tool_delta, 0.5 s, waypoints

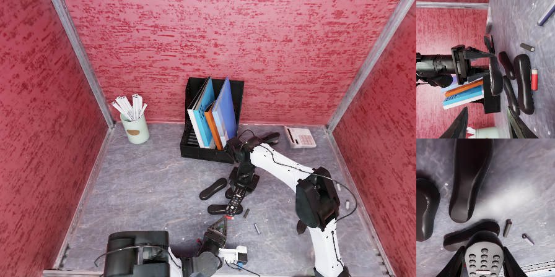R 140 825 428, -4 99 -13, 90 -2 -44, 45. L 63 797 289, 46 13 88, -6 99 -11, 49. Camera 910, 1 76 65, 100 -1 0

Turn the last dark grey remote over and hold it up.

R495501484503501501455 L500500500500500500500
